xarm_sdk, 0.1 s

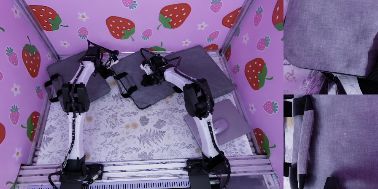R 478 -12 45, 19 59 -78, 43 -77 -48, 0. L 580 188 21, 30 -41 -86, -79 -61 1, 11. Camera -89 5 910, 49 -1 -87, -4 -100 -2
right.set_servo_cartesian([477.7, -11.9, 44.7, -148.7, -23.5, 15.5])
right.set_gripper_position(0)
left.set_servo_cartesian([579.8, 188.3, 20.5, 179.1, -30.6, -51.9])
left.set_gripper_position(101)

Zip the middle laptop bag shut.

right.set_servo_cartesian([463.1, -23.7, 21.1, -150.2, -20.9, 15.8])
left.set_servo_cartesian([564.1, 174.7, 27.5, 179.1, -30.7, -51.9])
left.set_gripper_position(60)
